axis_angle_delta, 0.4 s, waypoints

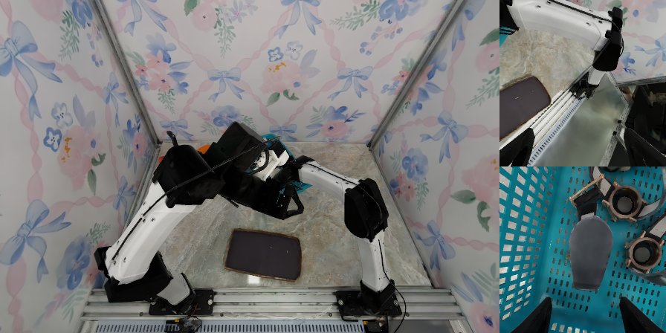R 423 -9 72, 30 25 -92, 65 -76 0, 66. L 129 23 434, 8 -75 -66, -56 -58 59, 92. Camera -125 106 871, 63 -2 -77, 0 -100 2

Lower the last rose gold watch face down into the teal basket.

right position: 0.1 0.2 8.7; rotation: 0.67 -0.73 0.10 6.0; gripper: 6.7
left position: 0.0 0.0 0.0; rotation: 0.79 0.61 0.04 0.1; gripper: 9.3
